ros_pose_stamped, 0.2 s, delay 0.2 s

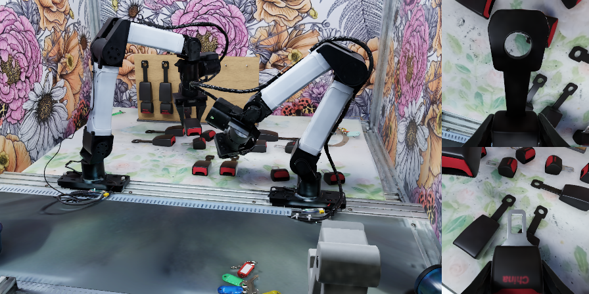R 126 -70 83, 68 32 -66, 48 -87 7, 51. L 239 71 132, 4 1 -100, 42 -91 1, 47. Camera -1079 -254 595, 91 16 -38, 17 -99 0
right_pose: {position: {x: 0.1262, y: -0.0700, z: 0.0834}, orientation: {x: -0.878, y: -0.242, z: -0.407, w: 0.070}}
right_gripper: {position: 0.0511}
left_pose: {position: {x: 0.2393, y: 0.0709, z: 0.1325}, orientation: {x: -0.977, y: -0.214, z: -0.022, w: 0.001}}
left_gripper: {position: 0.0469}

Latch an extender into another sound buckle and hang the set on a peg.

right_pose: {position: {x: 0.1378, y: -0.0027, z: 0.1080}, orientation: {x: -0.846, y: -0.223, z: -0.470, w: 0.120}}
right_gripper: {position: 0.0104}
left_pose: {position: {x: 0.2605, y: 0.0669, z: 0.1530}, orientation: {x: -0.963, y: -0.260, z: -0.063, w: 0.012}}
left_gripper: {position: 0.0023}
